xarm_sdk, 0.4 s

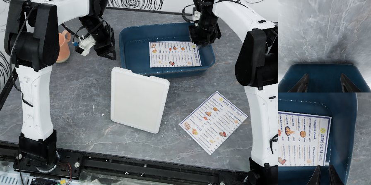R 490 -148 78, 20 -6 -98, 24 -96 11, 17. L 429 186 59, 7 -33 -94, 97 23 -1, 55. Camera -141 9 708, 52 7 -85, 13 -99 0
right.set_servo_cartesian([490.2, -147.8, 77.5, 173.7, -10.4, 15.1])
right.set_gripper_position(161)
left.set_servo_cartesian([428.7, 185.6, 58.9, -179.4, 19.6, 103.6])
left.set_gripper_position(520)

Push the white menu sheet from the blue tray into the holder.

right.set_servo_cartesian([494.7, -146.1, 75.2, 173.7, -12.4, 14.4])
right.set_gripper_position(151)
left.set_servo_cartesian([428.8, 184.2, 60.5, -179.3, 20.1, 103.6])
left.set_gripper_position(523)
